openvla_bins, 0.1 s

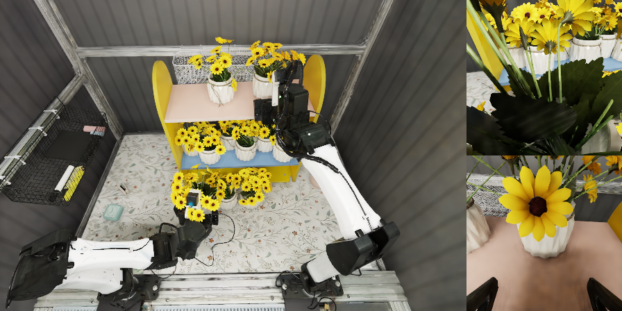R 122 -170 692, -12 -56 82, 99 -11 6, 92. L -109 149 753, 13 -66 74, 99 10 -8, 89. Camera 879, -2 -63 -78

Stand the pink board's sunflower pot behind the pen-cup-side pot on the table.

128 123 131 128 128 127 255 129 135 137 128 129 127 200
